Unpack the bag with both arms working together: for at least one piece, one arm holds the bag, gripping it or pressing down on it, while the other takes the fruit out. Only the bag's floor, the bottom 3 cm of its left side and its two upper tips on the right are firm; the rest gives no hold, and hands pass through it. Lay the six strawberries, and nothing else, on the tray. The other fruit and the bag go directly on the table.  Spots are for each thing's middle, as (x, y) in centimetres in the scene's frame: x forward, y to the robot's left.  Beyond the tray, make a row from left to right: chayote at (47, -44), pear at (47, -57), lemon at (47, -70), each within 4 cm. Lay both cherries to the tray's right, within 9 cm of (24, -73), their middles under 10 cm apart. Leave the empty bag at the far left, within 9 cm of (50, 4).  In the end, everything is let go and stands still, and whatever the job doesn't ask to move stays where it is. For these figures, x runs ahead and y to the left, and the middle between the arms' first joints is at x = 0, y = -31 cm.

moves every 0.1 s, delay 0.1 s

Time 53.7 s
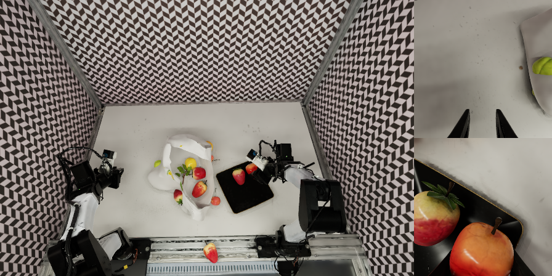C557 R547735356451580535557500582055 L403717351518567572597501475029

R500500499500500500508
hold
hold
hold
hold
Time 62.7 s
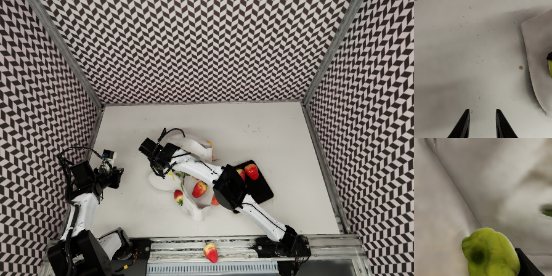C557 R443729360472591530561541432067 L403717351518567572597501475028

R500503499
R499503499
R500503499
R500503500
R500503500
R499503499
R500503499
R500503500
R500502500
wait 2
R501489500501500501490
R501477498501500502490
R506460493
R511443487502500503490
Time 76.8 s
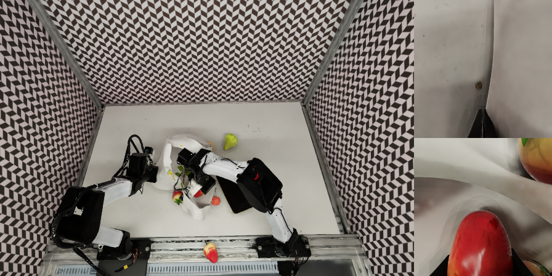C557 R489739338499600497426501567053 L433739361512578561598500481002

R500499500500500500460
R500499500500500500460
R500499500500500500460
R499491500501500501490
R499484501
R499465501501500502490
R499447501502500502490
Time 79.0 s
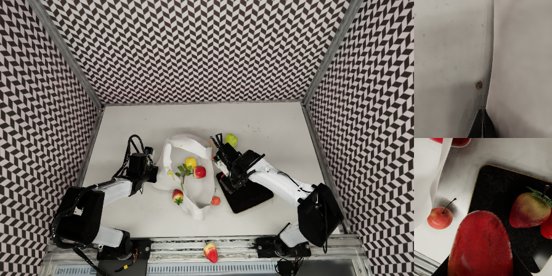C557 R521720335491599510584502555051 L433739361512578561598500481002

R495493515502520505490
R495493513503511504490
R495493512503507503490
R495492512504505503490
R495493511504504503490
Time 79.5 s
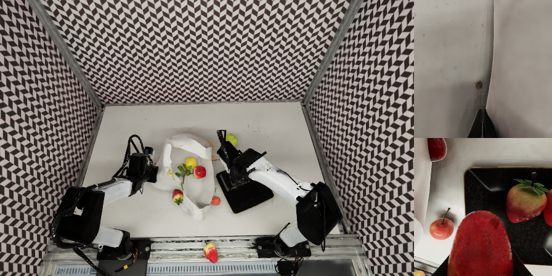C557 R520720336491599511591504541051 L433739361512578561598500481002

R496494510503502502490
R498496507
R499498504
hold
hold
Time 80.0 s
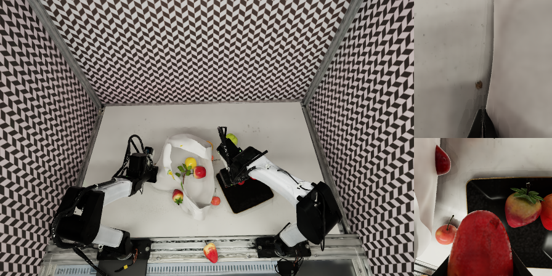C557 R519718338488598514592505539051 L433739361512578561598500481002

hold
R499514499
R498528498
R498542498
R498549498
R496540501
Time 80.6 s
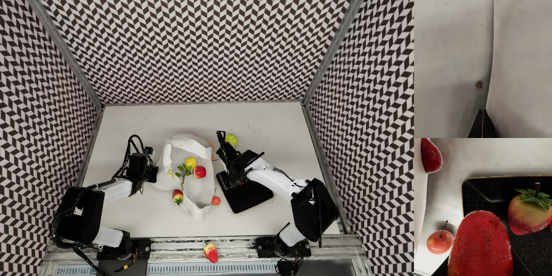C557 R520729338490599511592505539051 L433739361512578561598500481002

R494529504502500502490
R494517504503500503490
R495512503502500502490
R498508499
R500507497
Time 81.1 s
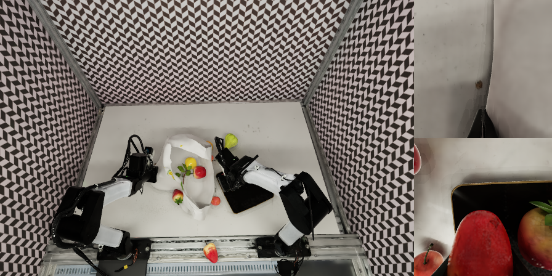C557 R518736340488598514592505539051 L433739361512578561598500481002

R501505495
R502505494
R503506494
R503506494
R502505495
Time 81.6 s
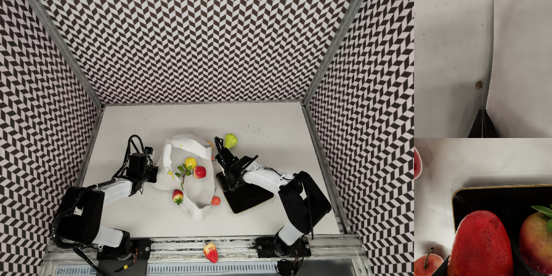C557 R518736340488598514592506539051 L433739361512579561598500481002

R501503496
R500501498
hold
hold
hold
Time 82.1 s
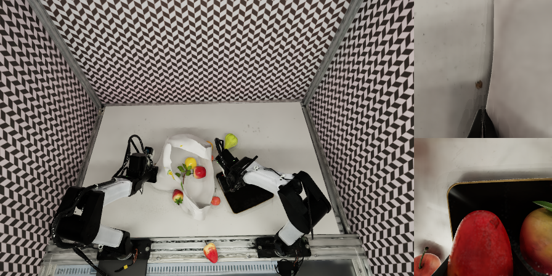C557 R518737339489598513592505538051 L433739361512579561598500481002

R500500500500500500514
R500500500500500500509
R500500500500500500508
hold
hold
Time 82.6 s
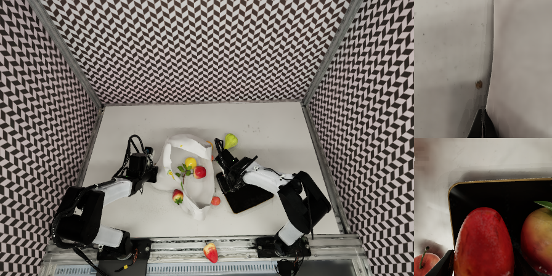C557 R518737339489598513592505539060 L433739361512579561598500481002

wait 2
R500492500501500501500
R500484501502500502500
R501468499
R502452499503500502500
R499446498504501503500
R496449495505503504500
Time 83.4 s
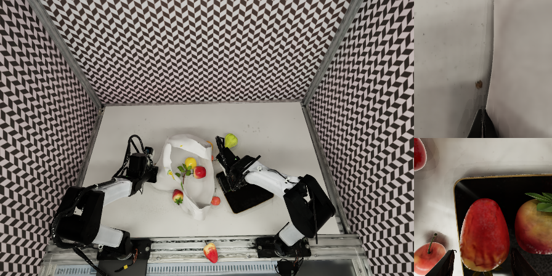C557 R518730339488598514592506539060 L433739361512579561598500481002

R486472483506508505500
R477490476508513506500
R458499477511517509509
R444500483513520511509
R429492497515519512505
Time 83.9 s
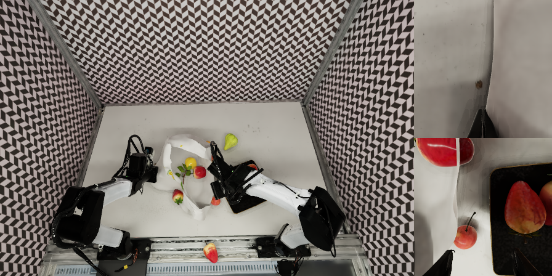C557 R506724327482595524594509533068 L433739361512579561598500481002

R422490506514517510500
R418484510515513508500
R418480507517510506500
R435482501518507503500
R452486498517505499500
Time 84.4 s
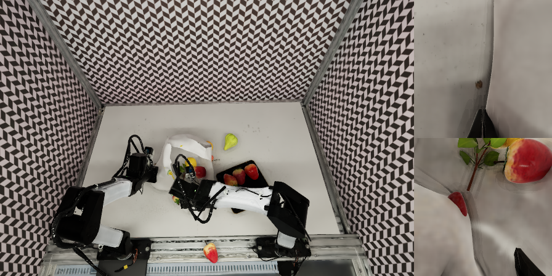C557 R473723323478589539596511527068 L433739361512579561598500481002

R479490502512506497500
R494491508509506498500
R503491511506505498500
R504492510505504499500
R502492509504503500500
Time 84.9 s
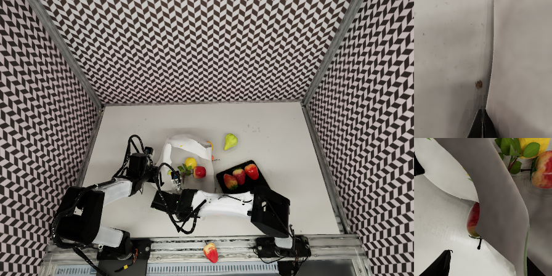C557 R467722321481587546596507526068 L433739361512579561598500481002

R501492509504502500500
R500493507503502500500
R499494505
R500497502
hold
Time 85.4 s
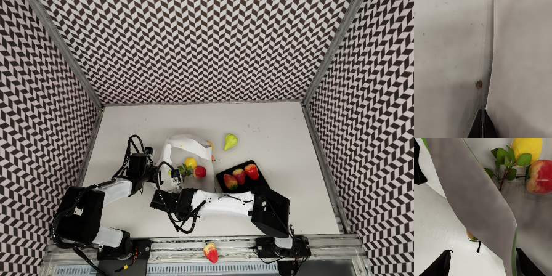C557 R467720323482585550597506524068 L433739361512579561598500481002

R501502500
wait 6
R496514503498506499500
R492526506497513499500
R491540510498515499500
R493545512499514499500
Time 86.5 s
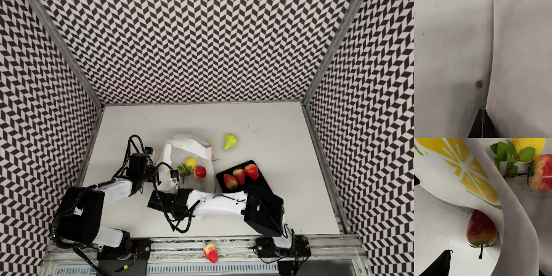C557 R465728324488586549599504516068 L433739361512579561598500481002

R496535511500510501500
R493523511501506503500
R492510509502503505500
R493506506502501504500
R496504504
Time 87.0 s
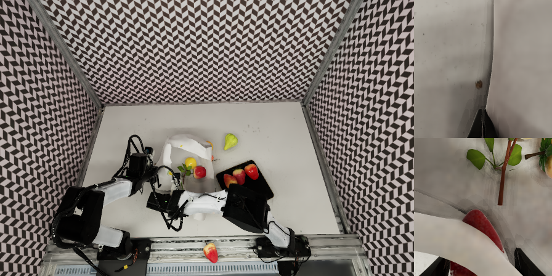C557 R464738327492587549600504508068 L433739361512579561598500481002

R499504502
R501504502
R502504501
R502504501
R502504501
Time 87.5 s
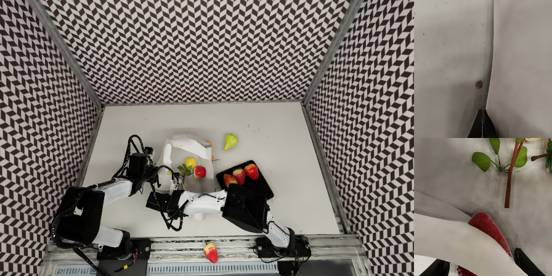C557 R463739327491586550600506508068 L433739361512579561598500481002

R503504501
R503503501
R502502500
hold
hold
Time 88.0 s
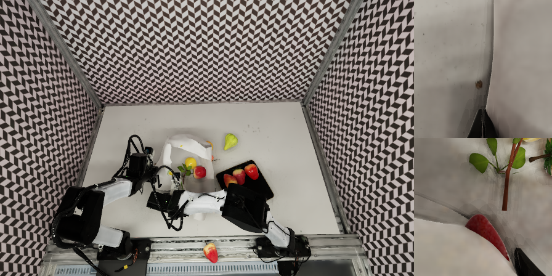C557 R464739328492586550600505507068 L433739361512579561598500481002

hold
R500501499499500500460
R500501499499500500460
R500500499499500500460
R500500499499500500460
R500500499499500500460
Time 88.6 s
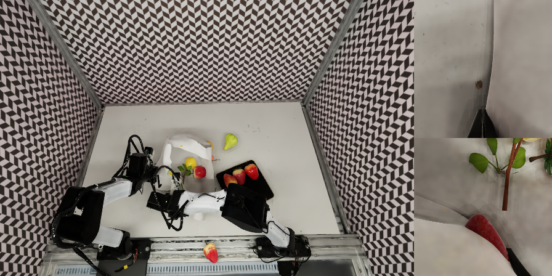C557 R464739328492586550600505507049 L433739361512579561598500481002

R500500499499500500460
R500490497500500501490
R499480496500500502490
R500462492
R502445489500500503490
R507437490501499505490
R511435492501498507490
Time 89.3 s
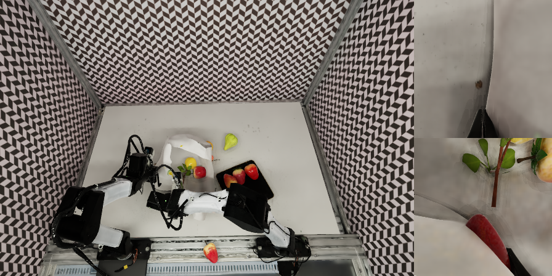C557 R466735327495587549600501507049 L433739361512579561598500481002

R534445500501496506490
R555460506500494503490
R573472511499491500490
R575474517500490502490
R571479511501485504490
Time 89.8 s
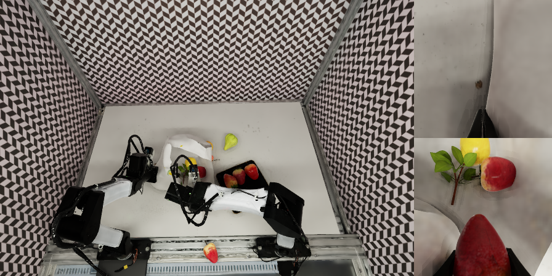C557 R491720329493588547599502510049 L433739361512579561598500481002

R567483503502481505490
R565490495503478504490
R564495491504477504490
R565499490504478503490
R565501492503480503490
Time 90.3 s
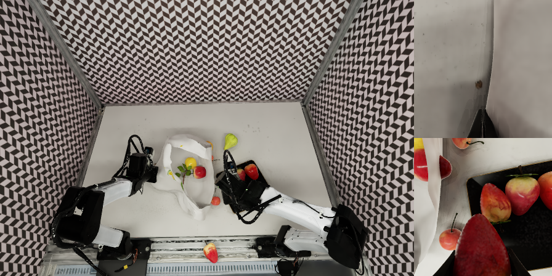C557 R526720328485588545597504525049 L433739361512579561598500481002

R553499494503481502490
R542499493503481501490
R517499492502482501490
R501498493502484502490
R490496495502486502490
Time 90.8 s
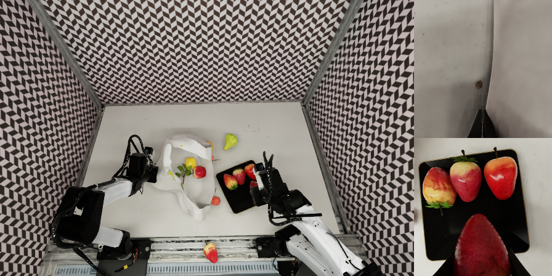C557 R545721327481587545594503533049 L433739361512579561598500481002

R490495498503491503490
R492495500503494503490
R493495501503496503490
R495495502503497503490
R496495502503498502490
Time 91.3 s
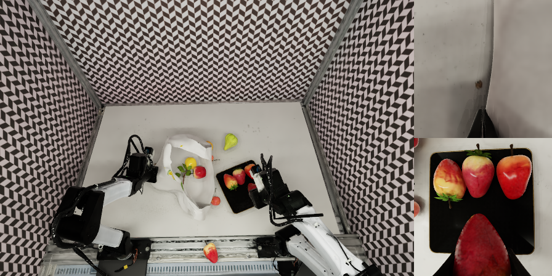C557 R544721326477587543592505540049 L433739361512579561598500481002

R497496503
R498498503
R499499502
hold
hold
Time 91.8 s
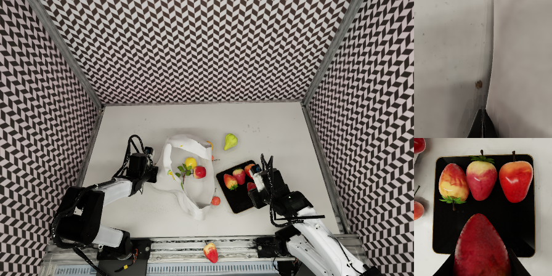C557 R543720326475586545591505541049 L433739361512579561598500481002

hold
R498513502
R495526504
R493538507
R492540513
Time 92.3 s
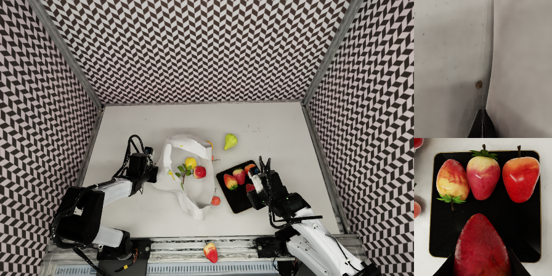C557 R542726326475586544590505542049 L433739361512579561598500481002

R492530516503503501490
R492518518505503503490
R493506518507503503490
R495501516506502503490
R497500510504502502490
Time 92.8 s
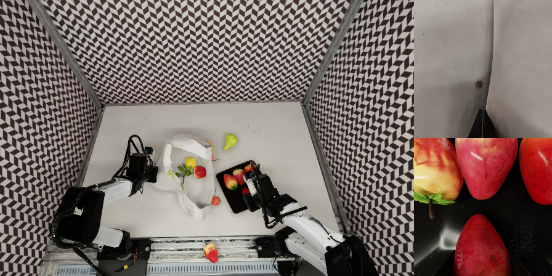C557 R540738329475587542590505542049 L433739361512579561598500481002

R499500506502502501490
R501500504
R502500502
R503501501
R503501501
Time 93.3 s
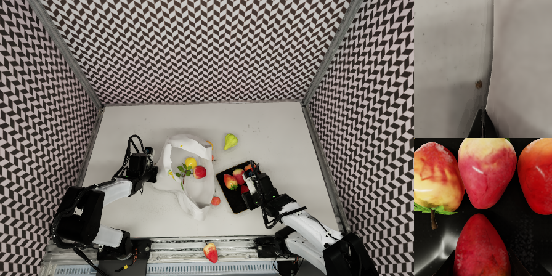C557 R539738330474586544590506542049 L433739361512579561598500481002

R502501501
hold
hold
hold
hold
hold
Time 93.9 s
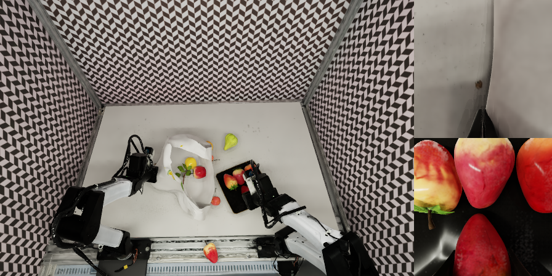C557 R539739330475586544591506541049 L433739361512579561598500481002

R500499501501500500514
R500499501501500500509
R500499501501500500508
hold
hold
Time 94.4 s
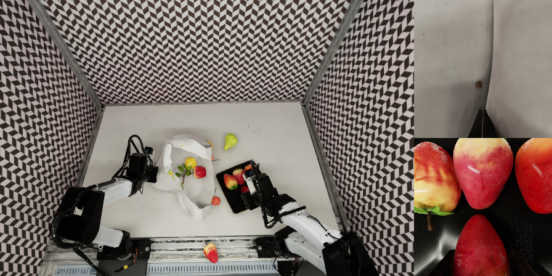C557 R539738330475586545591505541057 L433739361512579561598500481002

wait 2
R500492499501500501500
R500485500503500501500
R503472495
R506463491
R503463490498498498500
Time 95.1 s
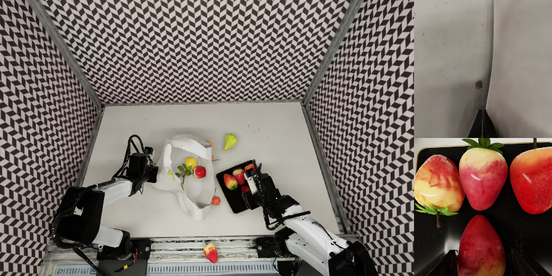C557 R540731330473583550591505541057 L433739361512579561598500481002

R502472487495495496500
R488487491495487492500
R474494497499479489500
R452497510506467486514
R440496522512460485514
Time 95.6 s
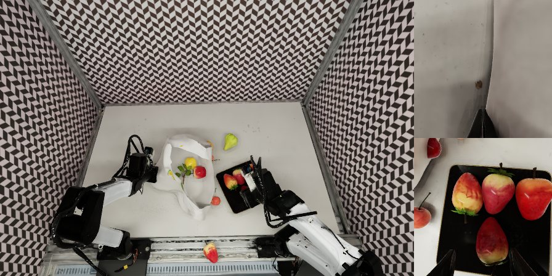C557 R533724329471585543583500556063 L433739361512579561598500481002

R429488533519455486507
R423482538524452488500
R419478539527451490500
R419480537529451490500
R431485530526458491500
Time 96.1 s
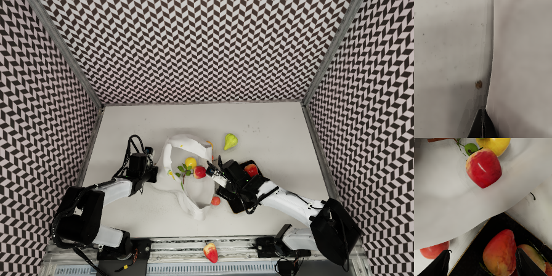C557 R507723338463583541542476588071 L433739361512579561598500481002

R443487523523465492500
R465489515516477495500
R479491509511486497500
R490494504506492499500
R493497502503495499500
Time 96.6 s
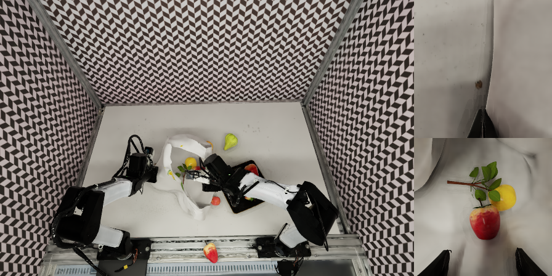C557 R492721345455578544509455589071 L433739361512579561598500481002

R493498501502496500500
R493498501501497500500
R494498501
R495498500
R498499499
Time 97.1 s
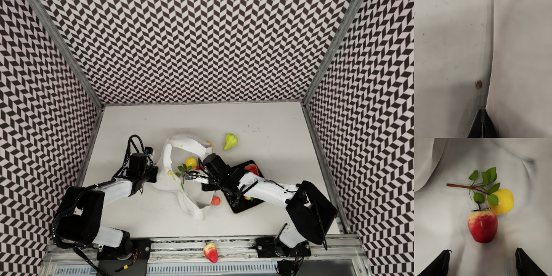C557 R491720346454577544507453588071 L433739361512579561598500481002

R499500499
hold
hold
hold
hold
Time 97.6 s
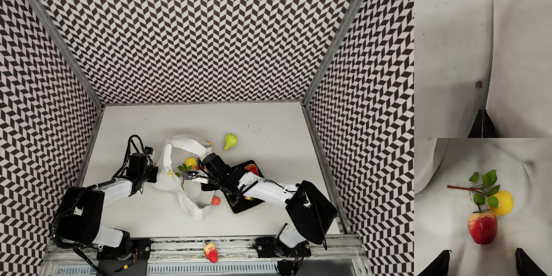C557 R490720346453577544506453588071 L433739361512579561598500481002

hold
R496512506499502496500
R493524512498505493500
R491536518498506492500
R493541520499506493500
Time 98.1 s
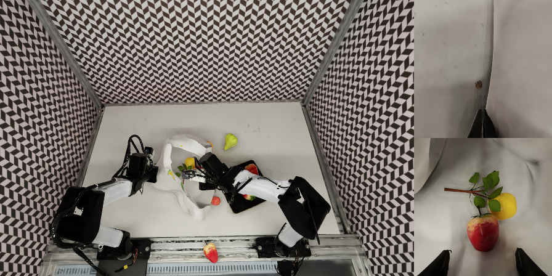C557 R488724348457579543505455589071 L433739361512579561598500481002

R495532519501506497500
R496521519502505500500
R498509516503504502500
R501509510501503500500
R504507506
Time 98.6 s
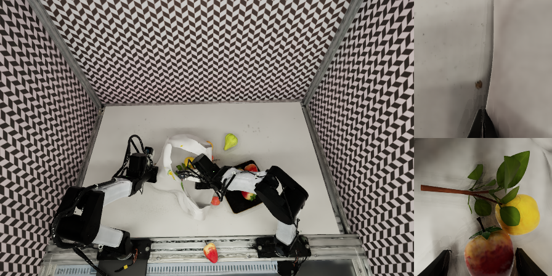C557 R484735353460581544505454589071 L433739361512579561598500481002

R505506504
R506505502
R507505502499503499500
R507505502499503499500
R507505502499503499500
R506505502
